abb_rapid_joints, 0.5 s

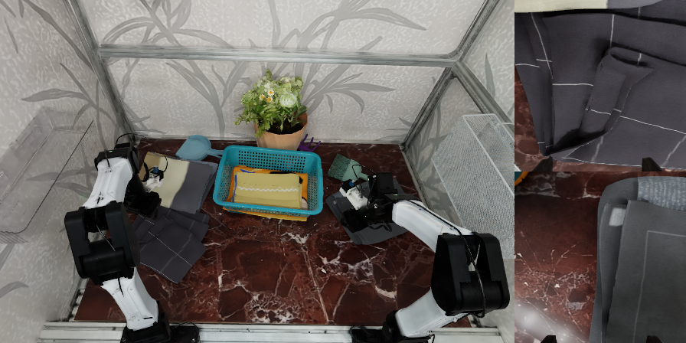R joints 4 92 55 -31 -11 -23, 348 -250 62, 36 22 -91, 48 -87 -2, 57. L joints 16 104 86 -72 0 33, 321 394 112, -2 0 -100, -31 -95 1, 56. Camera -126 67 891, 62 -1 -78, 1 -100 2
T_ROB_R: MoveAbsJ [3.7,92.0,55.0,-30.9,-11.1,-23.0], vmax, fine, tool0;
T_ROB_R: g_MoveTo 57.4;
T_ROB_L: MoveAbsJ [15.6,104.5,85.9,-72.5,0.1,33.4], vmax, fine, tool0;
T_ROB_L: g_MoveTo 55.9;

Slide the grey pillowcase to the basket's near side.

T_ROB_R: MoveAbsJ [5.3,101.3,50.5,-15.8,-8.4,-19.1], vmax, fine, tool0;
T_ROB_R: g_MoveTo 57.9;
T_ROB_L: g_MoveTo 56.6;
